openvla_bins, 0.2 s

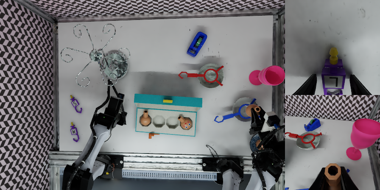R 478 65 861, -16 -90 40, 97 -22 -9, 22. L -126 102 1076, 9 -2 100, 95 29 -8, 51. Camera 1071, -10 2 -99

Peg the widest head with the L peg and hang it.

128 128 128 128 128 128 42 128 128 128 128 128 128 142
